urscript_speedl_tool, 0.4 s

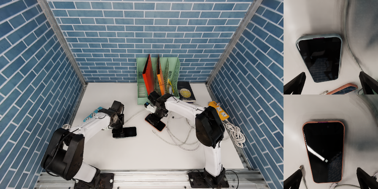R 110 748 403, -6 100 8, 67 -2 74, 90. L -125 748 335, 19 97 15, -9 -14 99, 90. Camera 801, 1 77 64, 100 -1 0

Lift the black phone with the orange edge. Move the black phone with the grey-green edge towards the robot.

speedl(in_tool([-0.006, -0.005, 0.018, 0.00, -0.06, 0.00]), a=5) # right
rq_move(0) # right
speedl(in_tool([0.005, -0.009, 0.011, 0.05, 0.03, -0.04]), a=5) # left
rq_move(0) # left
